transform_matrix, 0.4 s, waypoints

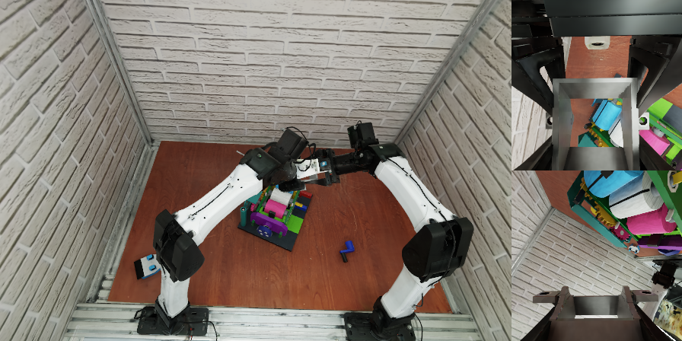R 379 -78 279, 11 86 -50, -86 -17 -47, 64. L 368 -45 286, 51 -46 -73, -85 -16 -50, 64. Camera -111 93 905, 61 -2 -79, 2 -100 4
right matrix: 0.492 -0.864 0.108 0.379 -0.484 -0.168 0.859 -0.078 -0.724 -0.474 -0.501 0.279; gripper: 0.064
left matrix: -0.112 -0.851 0.513 0.368 -0.875 -0.160 -0.457 -0.045 0.471 -0.500 -0.727 0.286; gripper: 0.064

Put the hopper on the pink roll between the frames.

right matrix: 0.491 -0.864 0.112 0.379 -0.489 -0.167 0.856 -0.078 -0.721 -0.475 -0.504 0.279; gripper: 0.079
left matrix: -0.111 -0.851 0.513 0.368 -0.875 -0.161 -0.457 -0.045 0.472 -0.500 -0.726 0.286; gripper: 0.052
